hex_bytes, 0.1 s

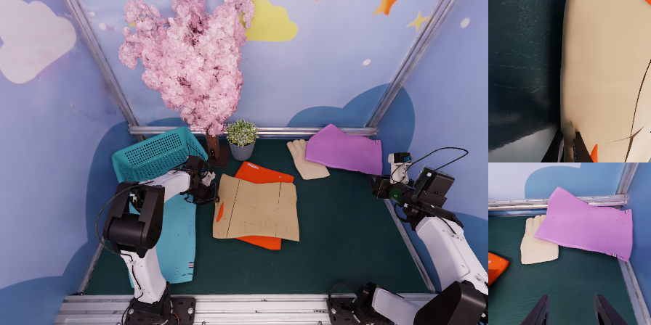R 464 580 413, -4 50 87, 100 5 2, 46. L -102 766 424, 47 87 14, 88 -47 -3, 11. Camera 793, 1 77 63, 100 -1 0

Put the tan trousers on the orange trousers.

80080080080080080081B800800800800800800FFF
